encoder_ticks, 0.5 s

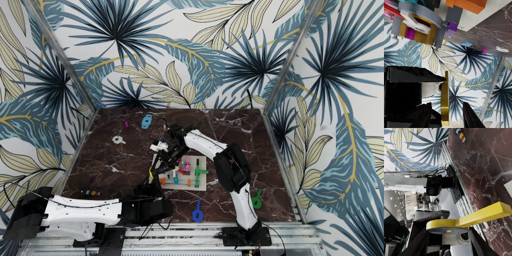R joints 39 121 97 -63 -67 2, 224 77 167, -56 74 -36, 24 -27 -93, 51. L joints -81 75 39 -28 -73 99, 200 91 167, 96 1 -29, -10 95 -29, 38. Camera -113 -65 890, 62 -1 -79, -1 -100 1
2490,3420,3153,1334,1280,2067,51,1126,2897,2492,1729,1218,3179,38

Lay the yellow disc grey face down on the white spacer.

2490,3420,3153,1334,1280,2067,39,1127,2903,2504,1713,1227,3162,38
